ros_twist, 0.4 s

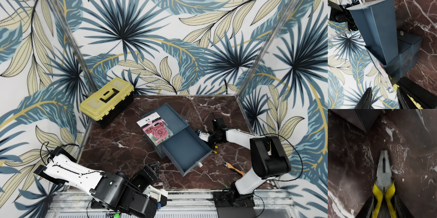R 302 -197 27, 18 40 -90, 93 -37 3, 33. L 81 92 280, 73 -47 -49, -17 58 -80, 34. Camera -114 62 894, 63 -2 -78, -1 -100 1

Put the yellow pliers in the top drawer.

right_twist: {linear: {x: 0.000, y: 0.003, z: -0.005}, angular: {x: -0.09, y: 0.07, z: -0.02}}
right_gripper: {position: 0.054}
left_twist: {linear: {x: 0.000, y: 0.000, z: 0.000}, angular: {x: 0.00, y: 0.00, z: 0.00}}
left_gripper: {position: 0.033}
